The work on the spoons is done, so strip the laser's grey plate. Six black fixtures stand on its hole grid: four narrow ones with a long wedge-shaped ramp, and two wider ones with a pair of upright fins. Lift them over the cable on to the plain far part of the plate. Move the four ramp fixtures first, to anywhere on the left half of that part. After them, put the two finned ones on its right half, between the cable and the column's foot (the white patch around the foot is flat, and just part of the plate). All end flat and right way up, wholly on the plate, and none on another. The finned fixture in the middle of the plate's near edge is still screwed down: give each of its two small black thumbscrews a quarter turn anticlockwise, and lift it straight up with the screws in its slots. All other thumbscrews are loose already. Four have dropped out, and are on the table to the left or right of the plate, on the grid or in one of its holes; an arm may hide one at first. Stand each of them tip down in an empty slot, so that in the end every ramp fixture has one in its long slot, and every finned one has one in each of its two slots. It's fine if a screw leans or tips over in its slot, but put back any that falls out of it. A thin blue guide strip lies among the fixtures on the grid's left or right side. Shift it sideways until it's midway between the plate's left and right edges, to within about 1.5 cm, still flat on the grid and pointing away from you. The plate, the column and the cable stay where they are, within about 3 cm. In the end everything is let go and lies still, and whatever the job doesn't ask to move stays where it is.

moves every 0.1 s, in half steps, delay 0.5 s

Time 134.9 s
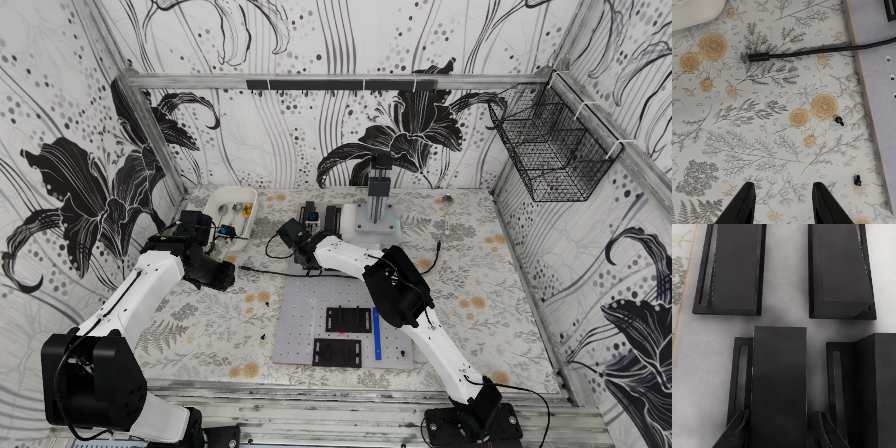C549 R481712405503577564600499497039 L429684362511594533595500467038

R496452501
R495428504
R494410502504498505500
R494406489500492506500
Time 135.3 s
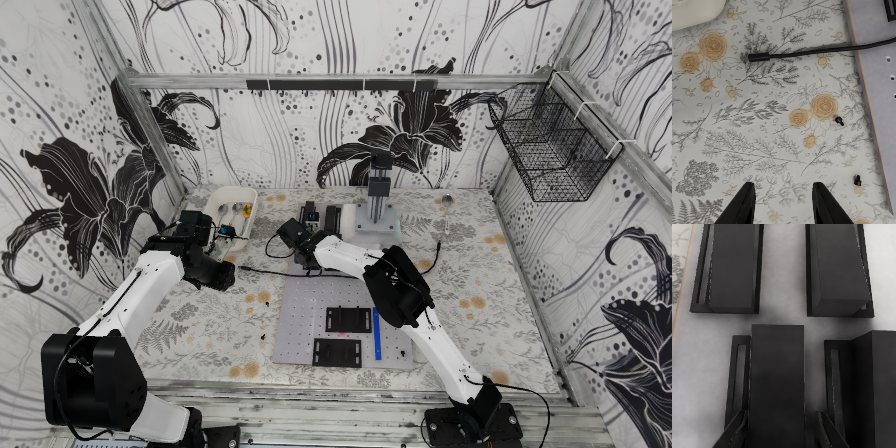C549 R482712404504577563600498496039 L429684362511594533595500467038

R496408476498486505500
R496420453491476505500
R494436434485466505500
R495462413477458502500
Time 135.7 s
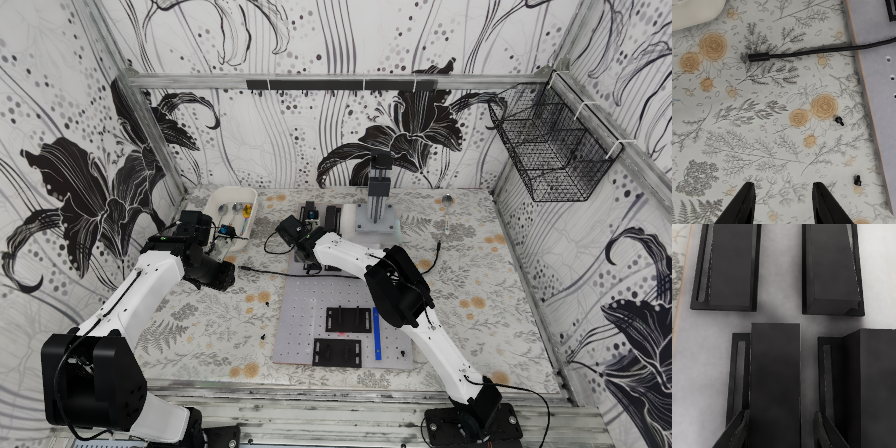C549 R482708403505579561600497497039 L429684362511594533595500467038

R492478405474454499500
R489484434481464500500
R489486432481462500495
R491484427480460498495
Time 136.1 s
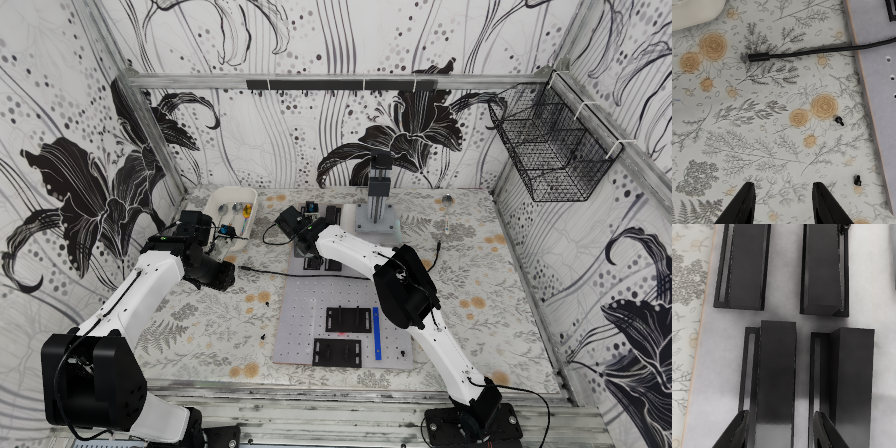C549 R483699398499582557600498504039 L429684362511594533595500467038

R496482440485468499495
R493476432485464499500
R494478424482460498500
R499482437486468496500
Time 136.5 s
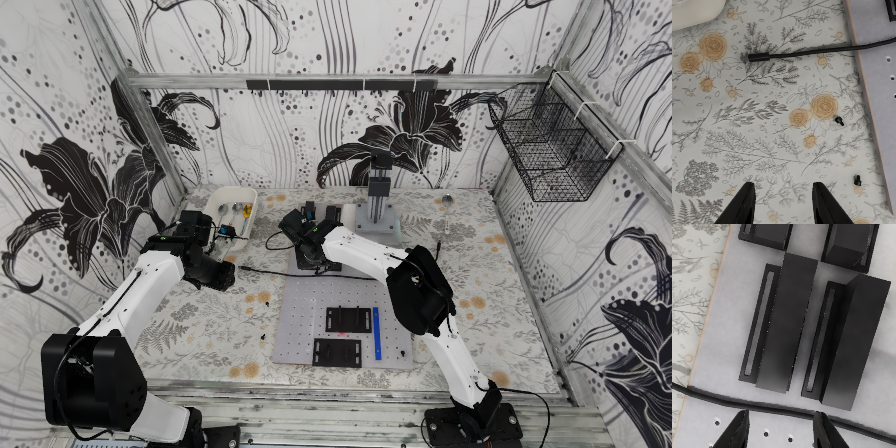C549 R482698386492589544598498522037 L429684362511594533595500467038

R499482430483464495500
R498484422483460493500
R501484438485468495500
R502484427485464493500
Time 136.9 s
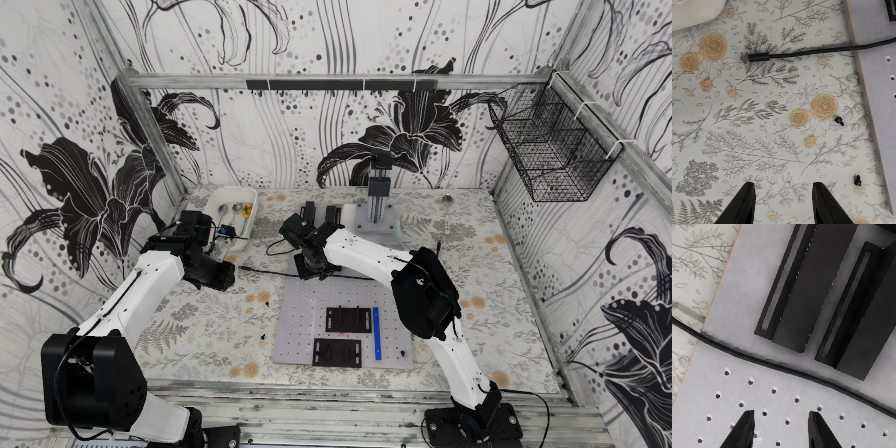C549 R483699375489594532593498537032 L429684362511594533595500467038

R502484421482460491500
R503482437487468494500
R504482428486466490500
R506484421483462487500
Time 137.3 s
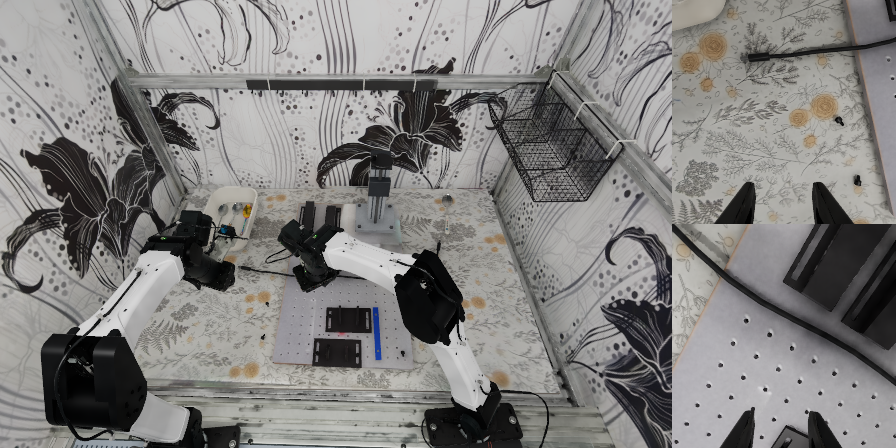C549 R483699365489597521586499552032 L429684362511594533595500467038

R508484438488468489500
R505482430486466490500
R504480427485462488500
R503480442488470491500
